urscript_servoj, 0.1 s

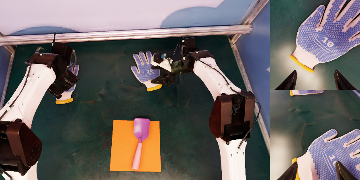R joints 8 150 125 -50 -53 -66, 527 -120 50, 8 81 -58, 99 -15 -7, 71. L joints -7 136 120 -70 -14 -57, 478 271 64, 10 22 -97, 75 -65 -7, 71. Camera 158 -6 760, 39 -3 -92, -6 -100 0
servoj([0.1316, 2.6103, 2.1875, -0.8759, -0.9289, -1.1497]) # right
rq_move(71) # right
servoj([-0.1218, 2.3733, 2.0921, -1.2153, -0.2382, -0.9937]) # left
rq_move(73) # left

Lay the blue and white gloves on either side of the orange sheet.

servoj([0.1433, 2.6349, 2.2162, -0.8916, -0.8787, -1.1789]) # right
rq_move(68) # right
servoj([-0.1038, 2.4341, 2.1790, -1.1565, -0.2804, -1.0077]) # left
rq_move(71) # left
